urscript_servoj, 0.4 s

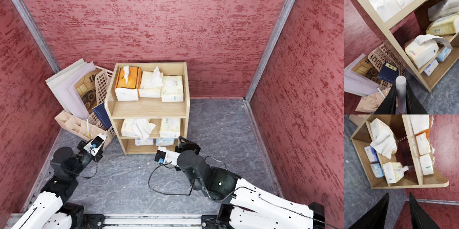R joints 63 48 45 -23 41 -50, 226 -112 292, 90 30 -32, 40 -26 88, 44. L joints -11 38 18 12 12 34, 288 213 232, 91 -39 -15, -40 -75 -53, 16. Camera -139 -87 905, 64 1 -77, 1 -100 0
servoj([1.1033, 0.8347, 0.7891, -0.3980, 0.7154, -0.8734]) # right
rq_move(135) # right
servoj([-0.1922, 0.6664, 0.3132, 0.2114, 0.2051, 0.5974]) # left
rq_move(210) # left

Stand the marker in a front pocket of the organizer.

servoj([1.0201, 0.8426, 0.7049, -0.0857, 0.6618, -1.2343]) # right
rq_move(132) # right
servoj([0.0385, 0.9187, 0.4112, 0.2899, 0.4140, 0.4151]) # left
rq_move(222) # left
